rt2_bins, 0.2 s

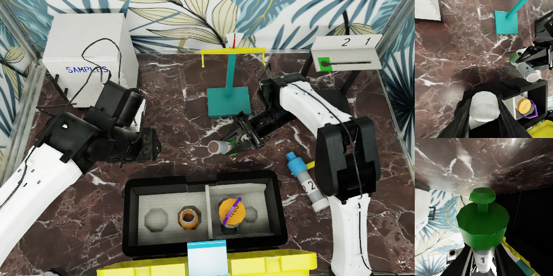R 342 -50 109, -39 84 -37, -86 -47 -18, 32. L 295 123 205, 33 -29 -90, -7 -96 28, 43. Camera -3 -2 843, 45 0 -89, -1 -100 0

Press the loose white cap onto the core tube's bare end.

0 128 128 128 128 128 128 213 126 114 130 121 126 130 201
